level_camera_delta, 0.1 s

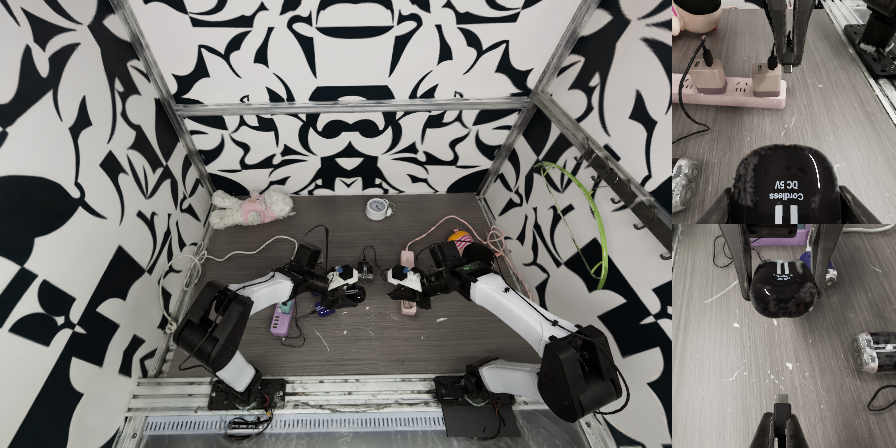R 170 765 348, -74 67 6, 9 1 100, 9. L 49 789 360, 90 43 -8, -7 -4 -100, 57. Camera 901, 0 78 62, 100 0 0

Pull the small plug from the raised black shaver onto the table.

R498503500500501497491 L467478504471487490483
